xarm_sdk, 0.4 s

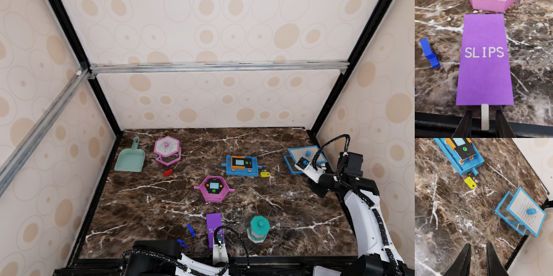R 329 -337 198, 60 23 -77, 69 -62 36, 19. L 99 9 38, 71 9 -70, 11 -99 -1, 25. Camera -109 38 907, 67 2 -74, 2 -100 -1
right.set_servo_cartesian([328.8, -336.6, 197.5, 154.7, -32.1, 62.1])
right.set_gripper_position(168)
left.set_servo_cartesian([99.0, 9.1, 37.8, -179.2, -45.7, 5.9])
left.set_gripper_position(230)

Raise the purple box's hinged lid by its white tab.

right.set_servo_cartesian([328.9, -336.6, 197.5, 154.7, -32.1, 62.1])
left.set_servo_cartesian([98.9, 8.0, 39.1, -179.3, -45.7, 6.4])
left.set_gripper_position(83)
